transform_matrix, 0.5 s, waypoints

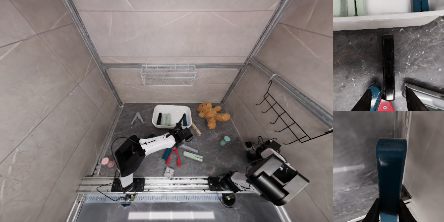R 117 -539 50, -1 -36 -93, -2 -93 36, 26. L 276 -13 87, 48 -5 -87, -12 -99 -1, 46. Camera -47 65 801, 64 0 -76, -1 -100 0
right matrix: 1.000 -0.020 -0.013 0.117 -0.023 -0.934 -0.356 -0.539 -0.005 0.356 -0.934 0.050; gripper: 0.026
left matrix: 0.866 -0.123 0.484 0.276 -0.113 -0.992 -0.051 -0.013 0.486 -0.011 -0.874 0.087; gripper: 0.046

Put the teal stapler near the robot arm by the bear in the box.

right matrix: 0.999 -0.029 -0.025 0.116 -0.036 -0.935 -0.352 -0.519 -0.013 0.352 -0.936 0.064; gripper: 0.000
left matrix: 0.867 -0.123 0.484 0.276 -0.113 -0.992 -0.050 -0.013 0.486 -0.011 -0.874 0.088; gripper: 0.047
